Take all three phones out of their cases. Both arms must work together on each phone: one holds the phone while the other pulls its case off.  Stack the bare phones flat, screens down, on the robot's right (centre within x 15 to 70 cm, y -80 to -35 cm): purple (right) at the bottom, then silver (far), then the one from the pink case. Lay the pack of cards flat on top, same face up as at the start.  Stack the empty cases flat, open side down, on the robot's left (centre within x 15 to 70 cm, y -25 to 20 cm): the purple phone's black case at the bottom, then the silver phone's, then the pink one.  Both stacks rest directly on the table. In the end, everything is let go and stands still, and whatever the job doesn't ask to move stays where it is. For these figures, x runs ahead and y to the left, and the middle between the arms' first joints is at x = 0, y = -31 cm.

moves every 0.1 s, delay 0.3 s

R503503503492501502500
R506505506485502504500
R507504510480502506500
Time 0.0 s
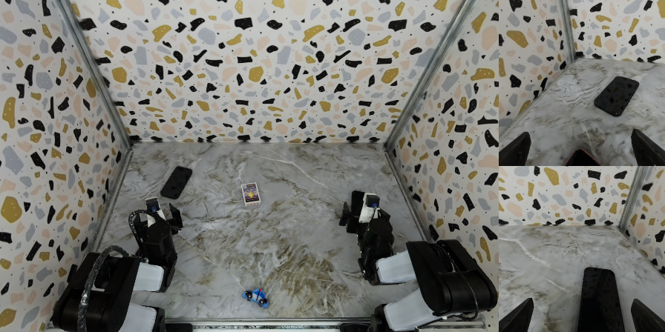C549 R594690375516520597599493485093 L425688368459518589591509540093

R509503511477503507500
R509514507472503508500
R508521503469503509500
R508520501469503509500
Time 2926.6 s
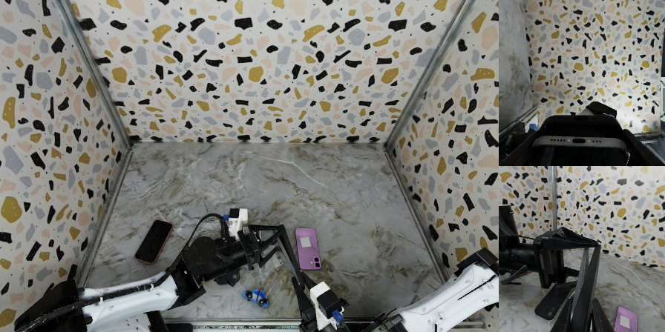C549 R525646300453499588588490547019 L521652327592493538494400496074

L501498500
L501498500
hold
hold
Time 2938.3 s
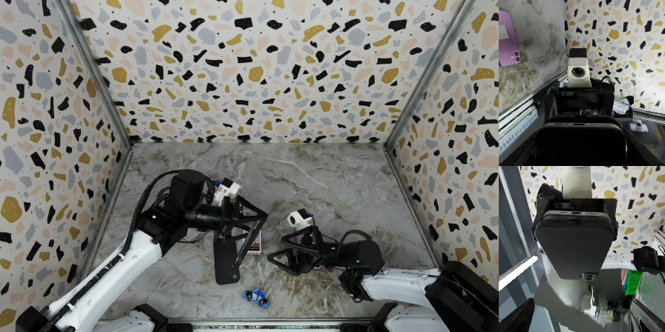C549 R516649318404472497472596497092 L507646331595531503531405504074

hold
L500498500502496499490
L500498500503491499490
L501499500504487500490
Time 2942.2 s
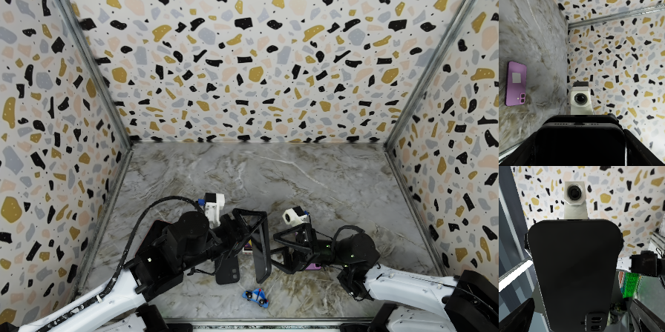C549 R512647319403476499476597497092 L507645332581526553530405502074

R498495499
R499498500
hold
hold
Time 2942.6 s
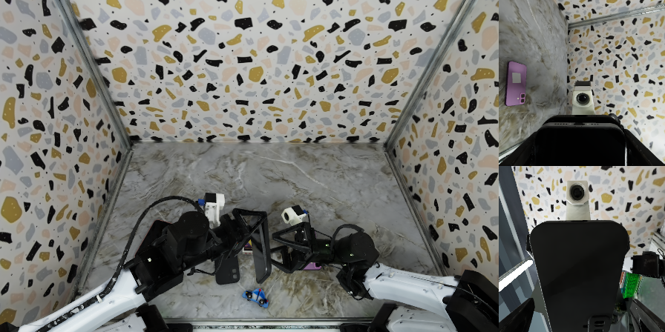C549 R511645319403476499476597498092 L507645332581526553530405502074

hold
R500498499
R500498499
hold
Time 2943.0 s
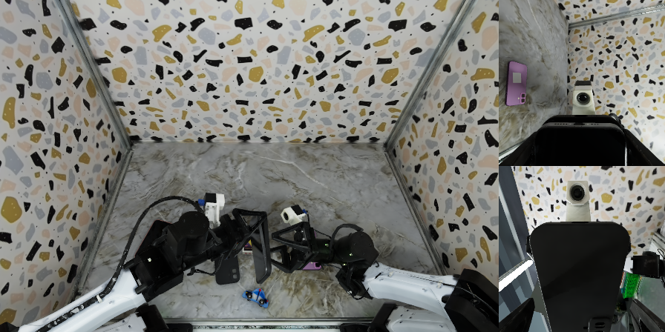C549 R511645319403476499476597498092 L507645332581527553530405503074

hold
hold
hold
R497500500
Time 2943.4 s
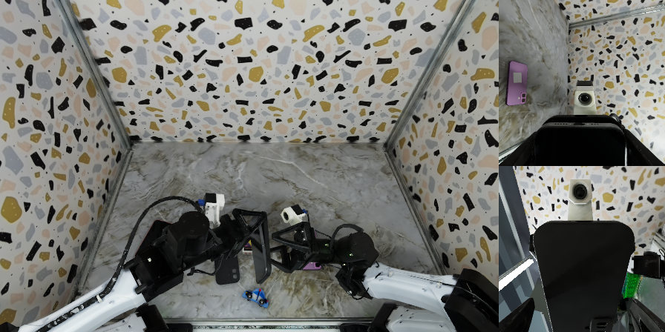C549 R511645318403475498475597498092 L507645332581527553530405503074

R494499499
R493499499
R493499500
R493501501
R493502501
R495504502
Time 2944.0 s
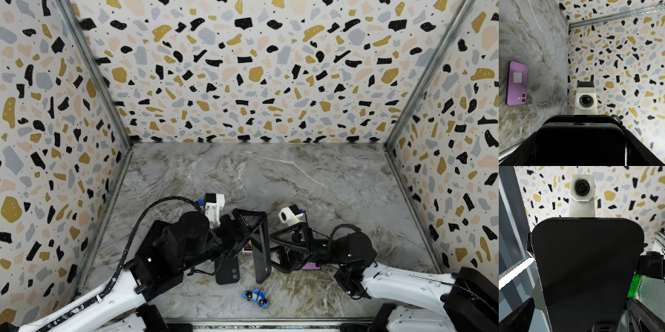C549 R509644317403474497474597499092 L507645332581527553530405503074

R497505502
R498506503498501497500
R498506502498501497500
R499505502498500497500
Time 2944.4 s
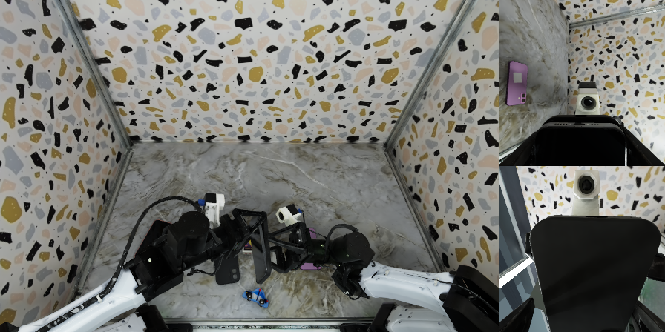C549 R507643317404473497473596500092 L507645332581527553530405503074

R499505502
R499503501
R500502500
hold
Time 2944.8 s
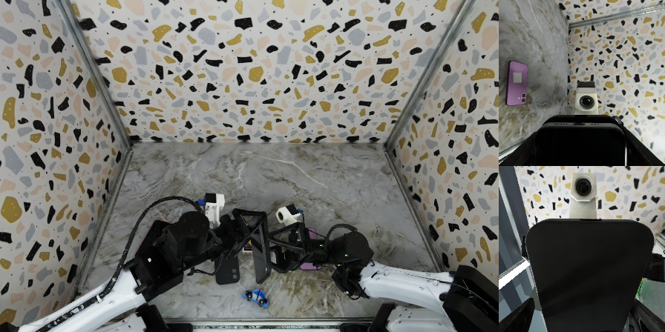C549 R507644317403474498474597499092 L507645332581527553530405503074

hold
hold
R501498499
R501498499
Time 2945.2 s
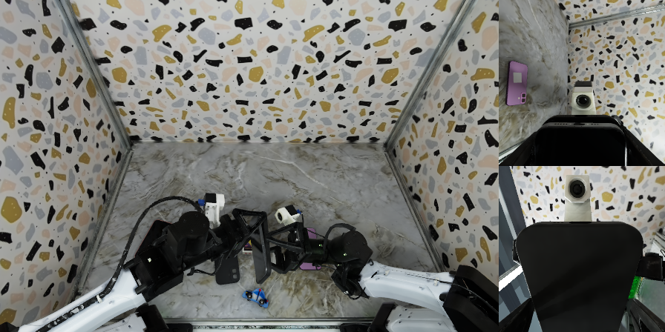C549 R507645318403476498476597498092 L507645332581527553530405503074

R501499498
R500498498
R501499498
hold
R502498499501500501488
R503498499501500501488
R503498499501500501493
R502499500
hold
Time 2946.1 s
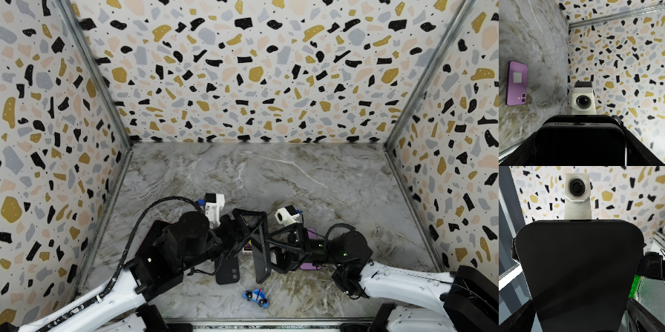C549 R507644317403476498476597498084 L507645332581527553530405503074

R501501501
R501501501
R501501501
R501501501
R501501501
R501502501
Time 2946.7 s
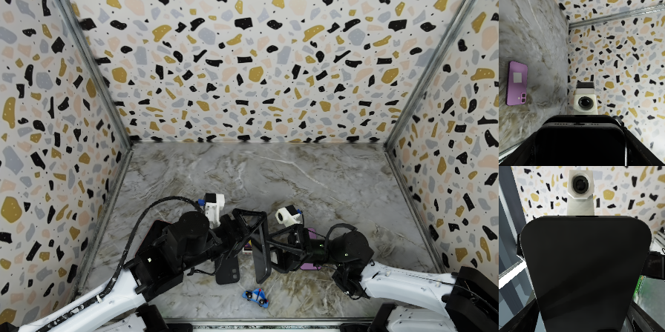C549 R507644317403475497475597498081 L507645332581527553530405503074

R501502501
R501502501
R501502501
R501502501
hold
R500502501
R499502501
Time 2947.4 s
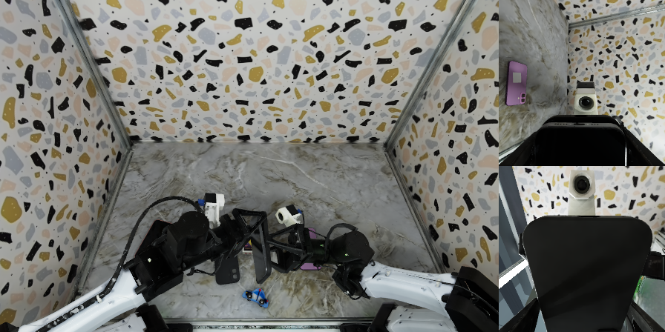C549 R507644317403475497475597499081 L507645332581527553530405503074

hold
R499502501499500499474
R499502501499500499474
R500500500499500500482 L500502500
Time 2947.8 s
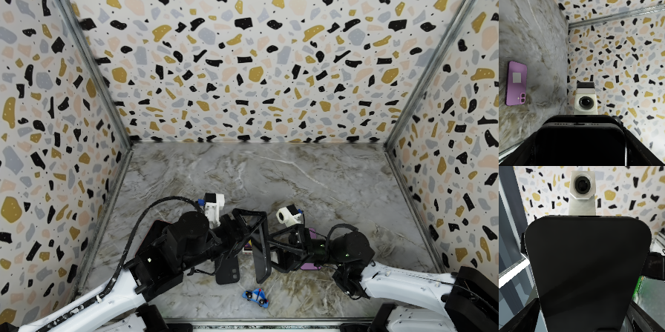C549 R507644317403475497475597499081 L507645332581527553530405503074

R500500500499500500482 L500502500
R500500500499500500482 L500502500
L500502500
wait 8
L500501500500500501514
L500502500500500501505
hold
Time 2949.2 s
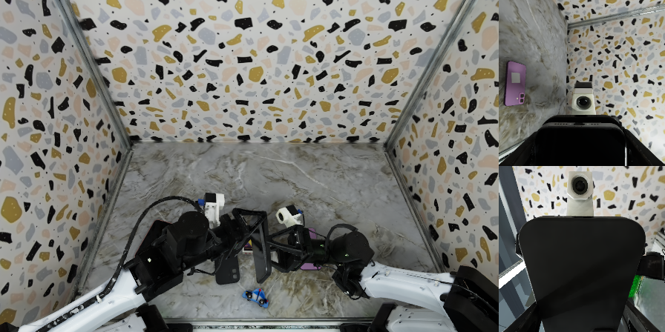C549 R507644317403475497475597499074 L507645332581526553529404503074

R500498500
R500497500
R500497500
R500497500
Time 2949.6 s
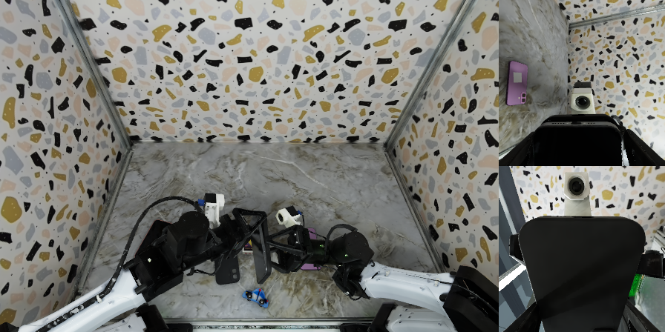C549 R507645317403476497476597497074 L507645332581527553530405503079

R500497500
R500497500
R500497500
R500497500
R500497500
R500497500
R500497500
R500497500
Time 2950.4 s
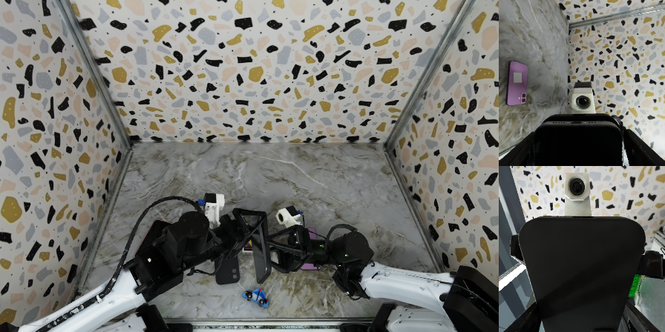C549 R507645317403476498476597497074 L507645332581527553530405503079

R500497500
R500498500
R500498500
R500498500
R500498500
R500498500 L500498499499505499500
R500498500 L499498499497510499500
R500498500 L498497498496514499500
R500498500 L498496495495517500500
R500498500 L500494490495520500500
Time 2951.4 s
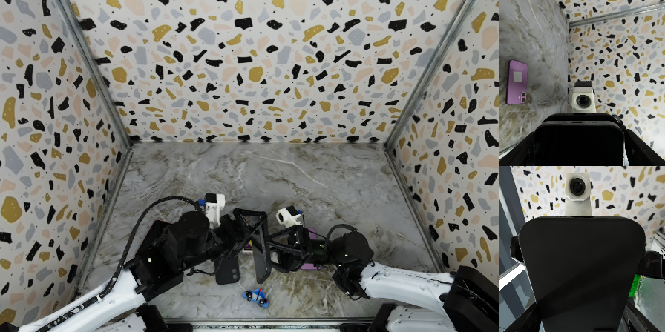C549 R507645317403476498476597498074 L507646332581527551530405503079

R500497500 L500493489495521500500
L500494487495522499500
L500494486494523499500
L500494486495518499500
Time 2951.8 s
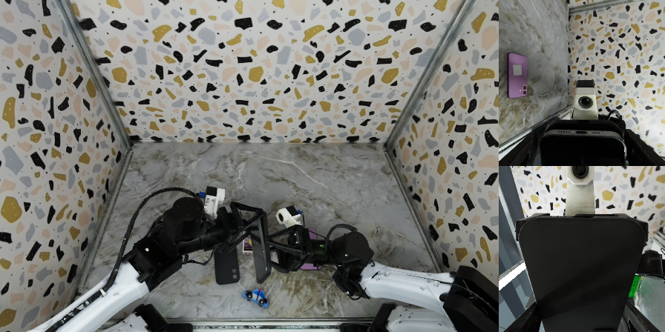C549 R507645317403475498476597498074 L505646334587529540530405504079

L501494486497513499500
L501495487498508499500
L499495491499505500500
L499495493499503500500
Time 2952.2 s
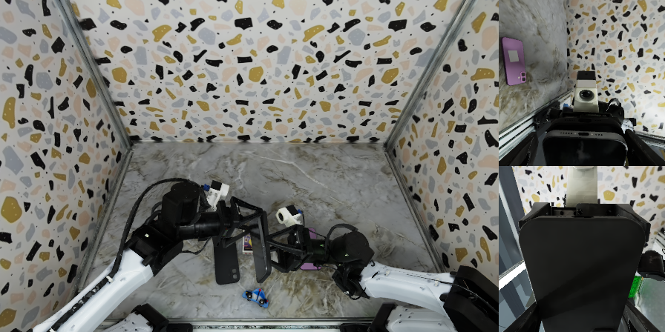C549 R507644317403475497475597498074 L505645333592530524530405504079

L499495493499503500500
L499496496
L499497498
L499497499
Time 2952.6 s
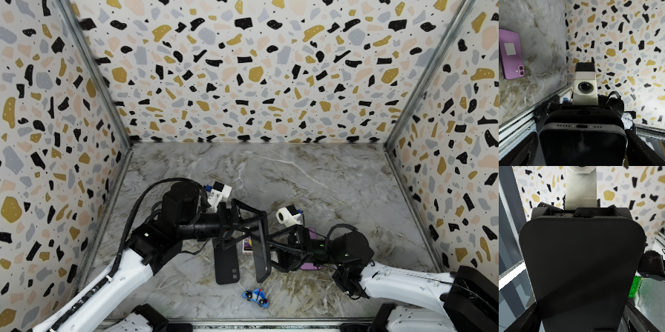C549 R507644317403475497475597498074 L506645331593530520530405503079

L499498500
L499498501
L499499501
hold
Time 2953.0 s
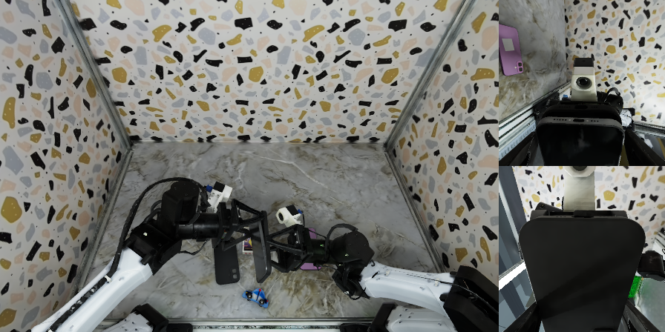C549 R507644317403475498475597498074 L506644330594530518530405503079

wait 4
L499501501
L498501501
L498501500
hold
L499502499
L500503499
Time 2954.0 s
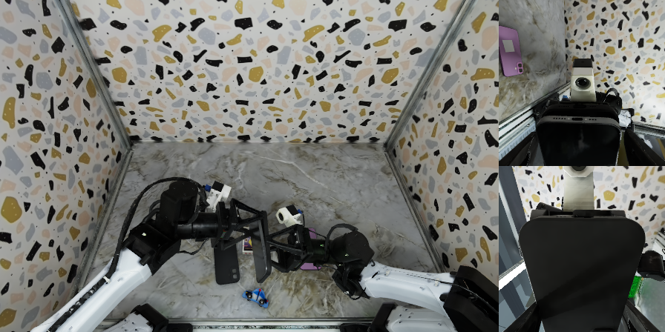C549 R507644317403475498475597498074 L505644330593530519530405503079

L500503499
L500503499
L500503499
L500503499
L500503499
L500503499
L500503499
L500502499
L500502499
L500502499499500500476
L500502500499500500476
L500501500500500500484
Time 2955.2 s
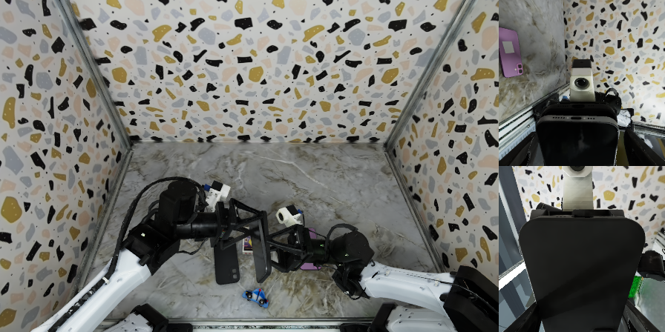C549 R507644317403475497475597498074 L505643330594530519530405502079

L500501500500500500484
L500501500500500500484
hold
hold
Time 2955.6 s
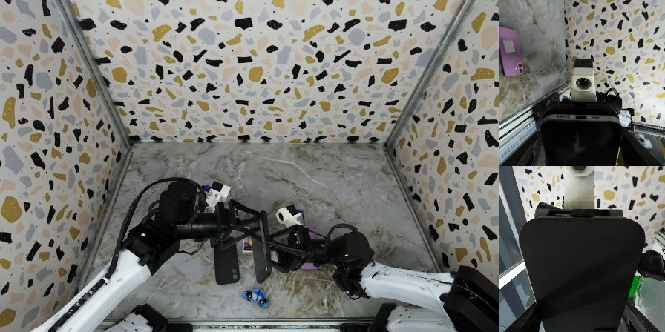C549 R507644317403475497475597498074 L505644330593530519530405503071

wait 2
R503501500
R506502500
R509503500
R512504499
R518506499
R522507498
R521507498
R516511494 L501497499
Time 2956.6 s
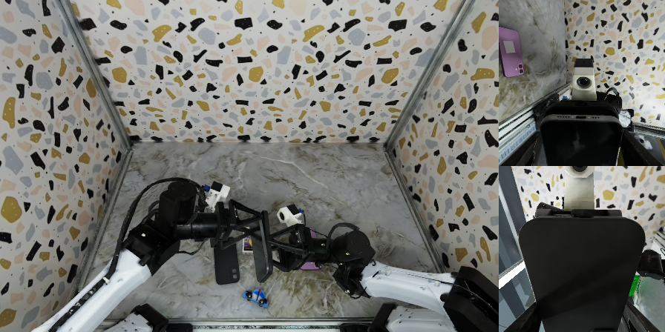C549 R509644318403475497475597498074 L504644330593530520530405503071

R512515492498497497490 L501495500
R511517493497497496490 L501495500
R511517493497497496490 L501495501
R510517494497497496490 L501495501
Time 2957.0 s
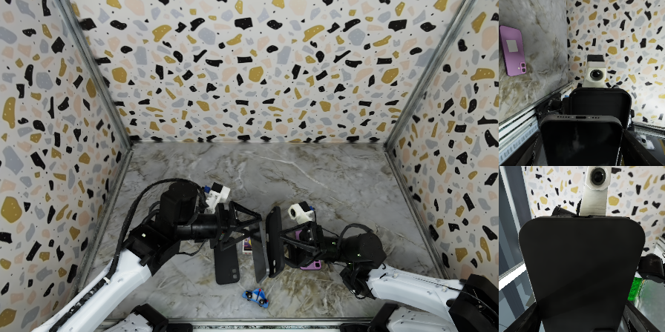C549 R515642319404472500472596502074 L504645330593531519531405503071

R509518493496497496490 L501495501
R507517493496497496490 L501495501
R504516493496497496490 L501495501
R502515494497497496490 L500495501
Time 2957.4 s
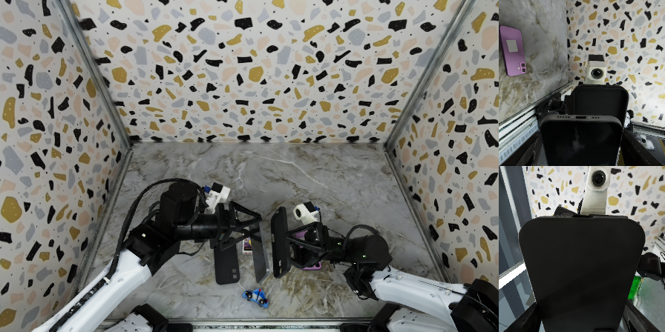C549 R518643319404472500472596502074 L504645330593531519531405503071

R501516495496497496490 L500495501
R501516495496498496490 L500495501
R501516496496498496490 L501496501
R501514497496498497490 L500496501
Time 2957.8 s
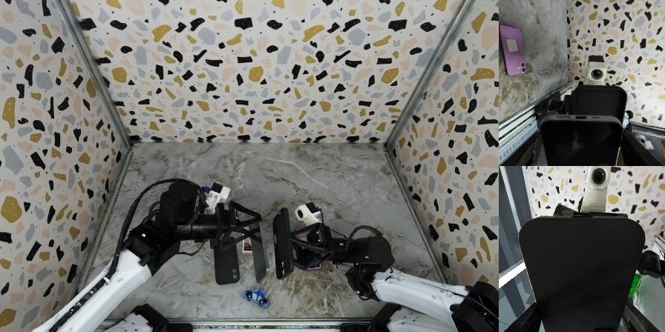C549 R519643319404472499472596502074 L504645330593531519531405504071

R500509498498499498490 L500496501
R500505499 L500497501
R499503500 L501498500
R499502501
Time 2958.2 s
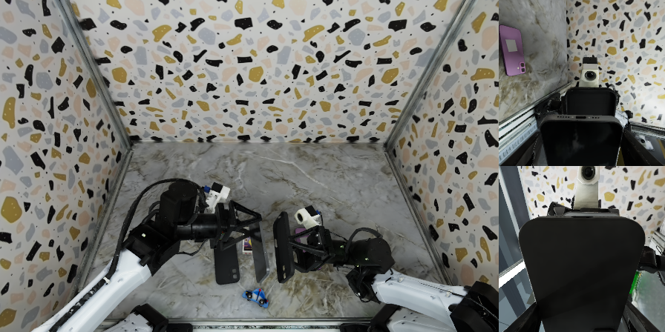C549 R520646318403474498474597499074 L504645330593531519531405504071

hold
hold
hold
hold
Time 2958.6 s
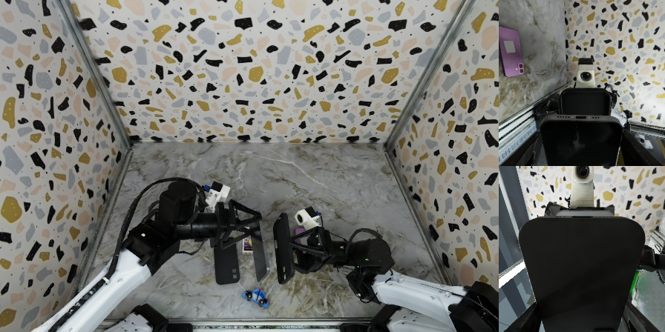C549 R520647318403474498475597499074 L504644330593530519530405503071

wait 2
L490500512500495500490
L480500524500489500490
L475500529500487500490
R496506502500500494490 L472500530500486500490
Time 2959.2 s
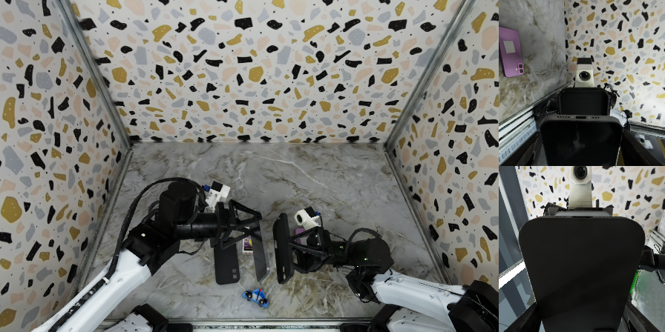C549 R519647318403475498475597498074 L504644330593530520530405503071

R491512505501500488490 L470500529500486500490
R488514506501499485490 L471500526500487500490
R486513507502499483490 L469501525499486500490
R485515508502498481490 L468501523499486500490
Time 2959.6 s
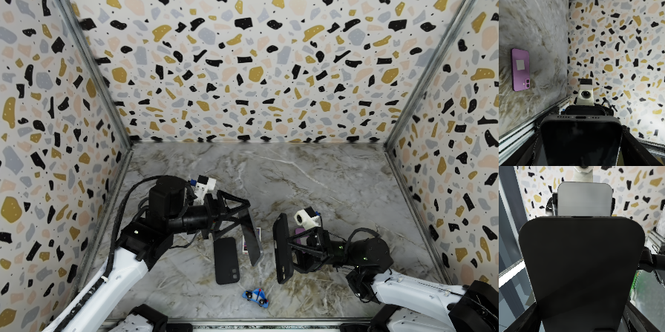C549 R519649318403477498477597499074 L496644340590529533529404507071

R486517506501498481490 L469501522500487500490
R486519505501498480490 L467501520500486500490
R487520504501498480490 L465501520499486500490
R488519504501498481490 L466501518499487500490
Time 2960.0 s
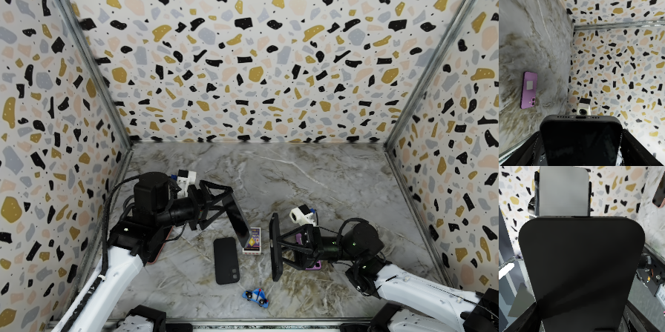C549 R515653321400493499493600500074 L486644349583529548527404512071

R488520507501499480490 L464501517499486500490
R487522507500499479490 L462501515499486500490
R489519506501499481490 L464501513499487500490
R489519505501499480490 L462501512499486500490
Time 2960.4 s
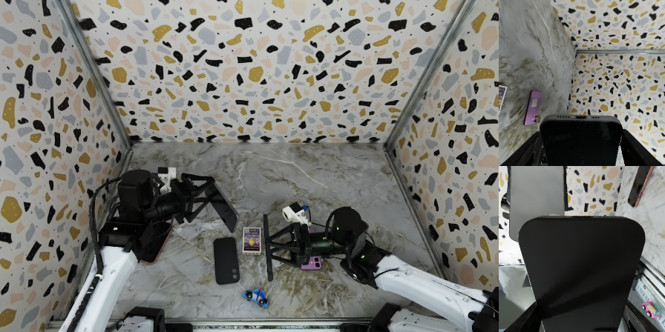C549 R511658323401511497511599502074 L474643356574529560524404516071

R490519506502500480490 L462501510499486500490
R490516505502500481490 L463501509499487500490
R491516506502500481490 L461501507499486500490
R491517506502499480490 L460502506499486500490
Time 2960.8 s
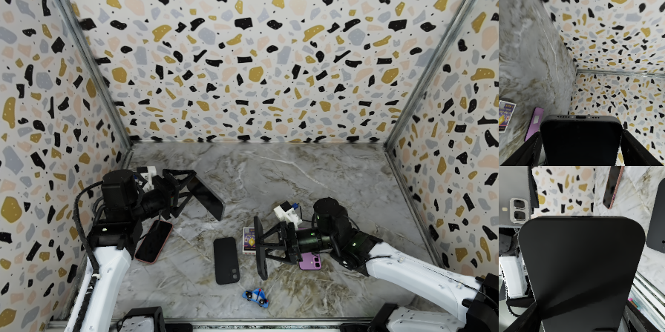C549 R507665325405530496530595503074 L462643361563529572521404520071

R491515506501499481490 L462502505499487500490
R492515506502499481490 L461502502499486500490
R492515505502499481490 L459502501499486500490
R493514505501500482490 L461502500499486499490
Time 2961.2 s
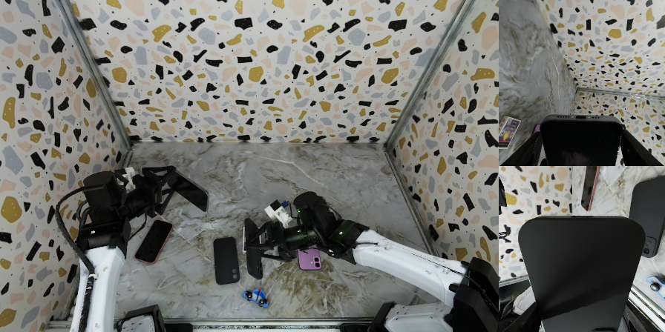C549 R502670328412548496548588505074 L448643364551528581517404523071

R492514505501500481490 L460502498499486499490
R493515505501500480490 L460502496499486499490
R493513505501500481490 L461502495499486500490
R493516505501500479490 L476502497499492500490
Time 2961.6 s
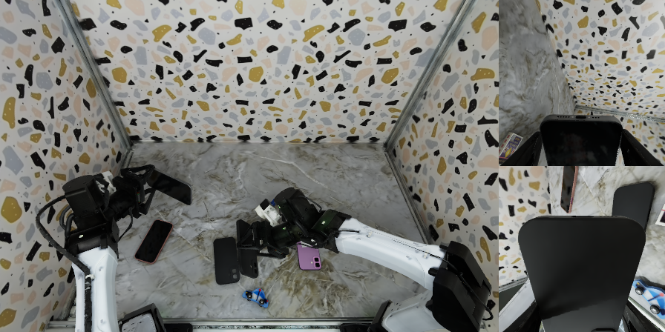C549 R498676330422563496563578507074 L435643364537528589513404525071

R493519506501500476490 L490502499499497500490
R491522507501499473490 L498502500
R492524507501500471490 L499502500
R495524506501500470490 L498502500
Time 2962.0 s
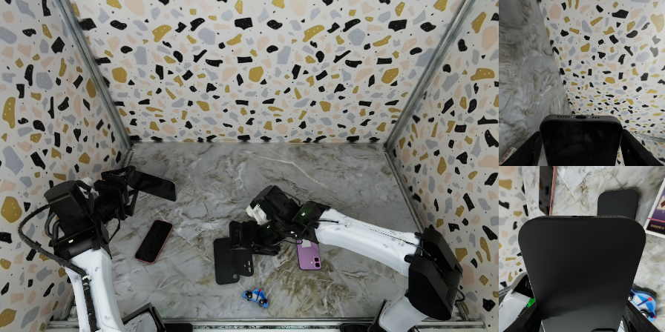C549 R494681333435576497576564509074 L424643363525528593509404527071

R498524505501500470490 L499503500
R500524504501500469490 L499502500
R502524504500501468490 L499502499
R503526503500501467490 L499502499
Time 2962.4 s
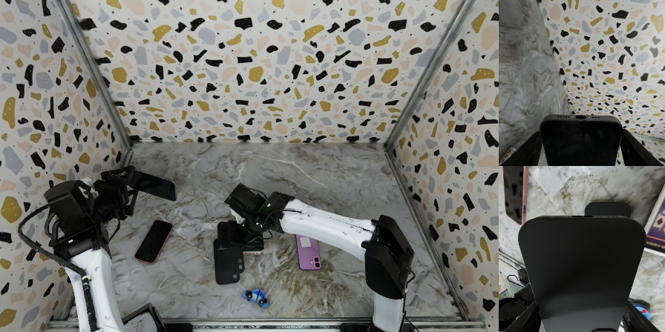C549 R486689337456590499589544513074 L424643363525528593509404527071

R507527502500501467490 L499502499
R515519497499502474490 L500502499
R523518493498503479490 L501502499
R526514491497503484490
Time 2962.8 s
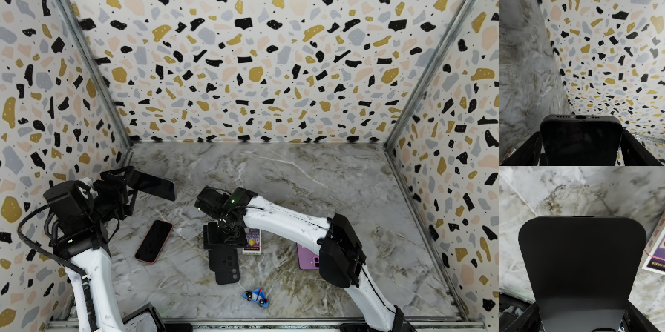C549 R478697341479598502597521516074 L423643363524528593509404527071

R519513494498503488490
R513513496498503491490
R512514495498503492490
R512512495498503494490
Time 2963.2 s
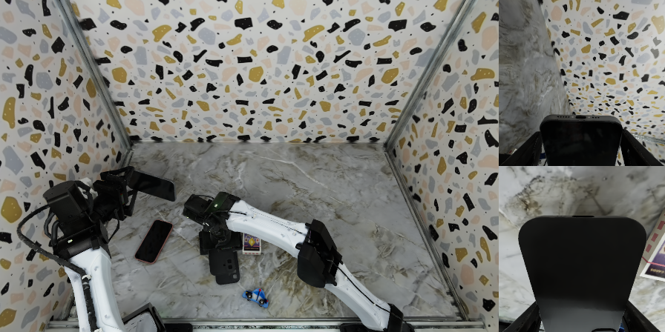C549 R479704340493600502598506517074 L423644363524529593509404527071

R511512495498503494490
R511512495498503494490
R509508496499503496490
R510510496499503495490
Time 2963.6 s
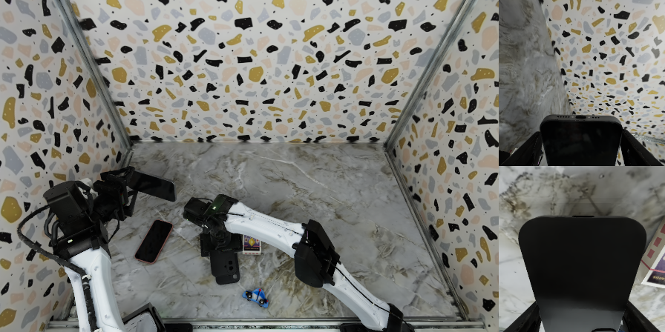C549 R480708341497600502599503517074 L423644363525529592509404528071

R511508495498503495490
R509501496499503496490
R509500495499503496490
R510500494498503495490
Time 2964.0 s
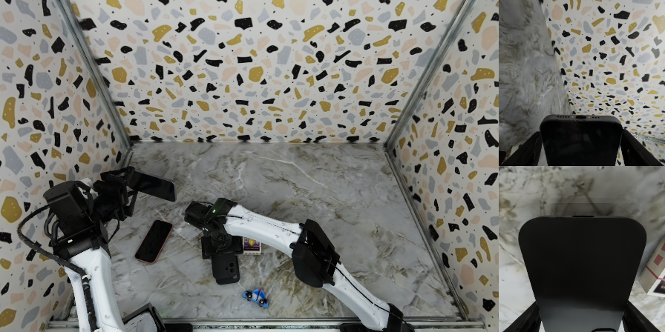C549 R480712341497600501599503517074 L423644363525529592509404528071

R511499495498503495490
R511498495498503495490
R509498495498502496490
R508498496499502496490
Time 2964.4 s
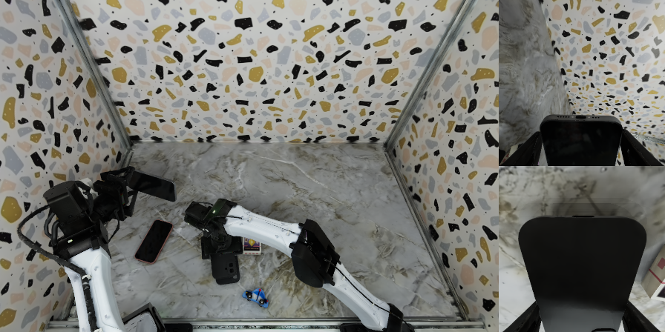C549 R480712341497600502599503516074 L423644363525529592509404528071

R506498497
R503498499
R501498500
R499498500
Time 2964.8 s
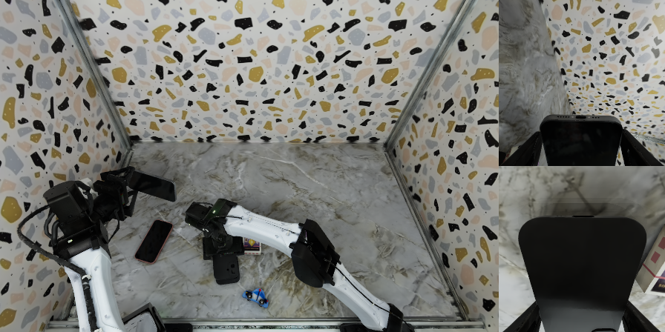C549 R482712340500600501599500514074 L423644363525529592509404528071

R498498501
R498498501
R498498501
R498498501
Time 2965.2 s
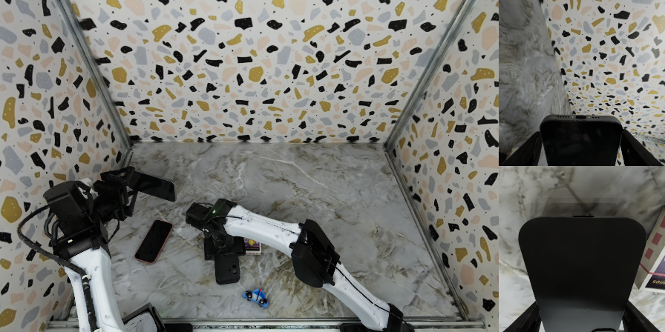C549 R483712340501600500599499513074 L423644363525529592509404528071

R498498501
R498498501
R498499501
R498499501
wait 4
R501504498
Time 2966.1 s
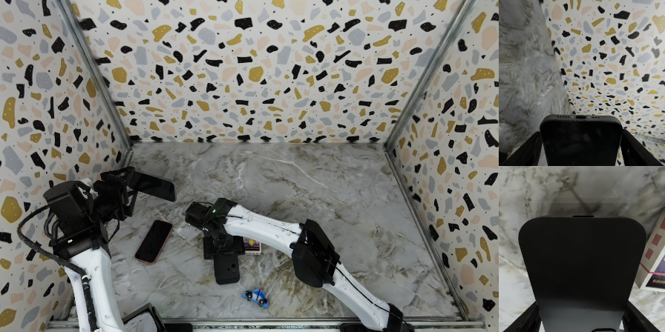C549 R482711340500600501599499513074 L423644363525529592509404528071

R501507497
R502509497
R503510496
R502509497
R501507498
R500506498
R501504498
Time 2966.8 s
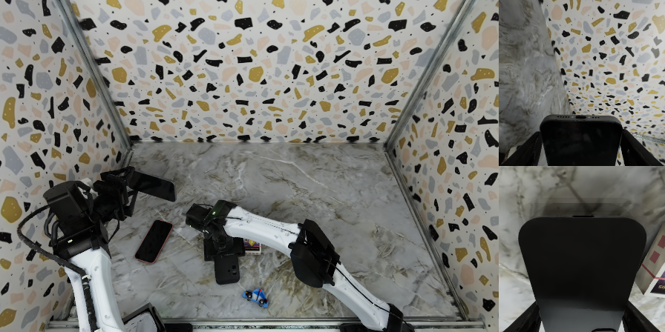C549 R482714340501600500599499514074 L423644363525529593509404527071

R501503497
R502502497
R502502497
R502502497
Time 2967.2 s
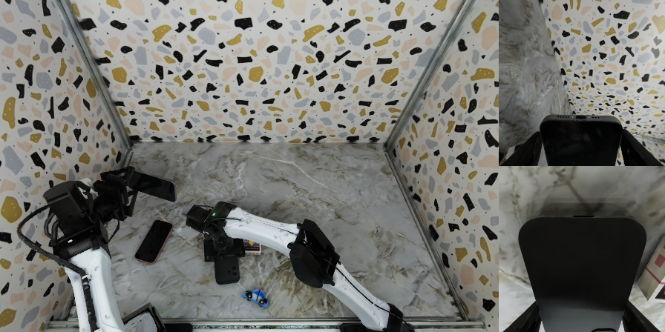C549 R482715340501600501599499514074 L423644363525529593509404527071

R502502497
R502502497
R502503498
R501503498
R501503498
R501503498
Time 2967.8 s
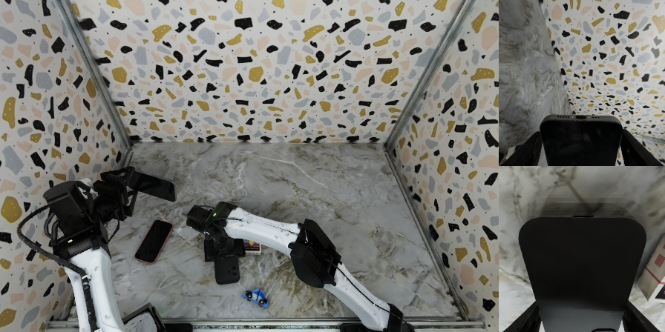C549 R482715340500600501599500514074 L423644363525529593509404527071

R501503498
R501503498
R501502498
R501502498
R501502498
R501502498
R501502498
R500501499
R501501498
R501501499
hold
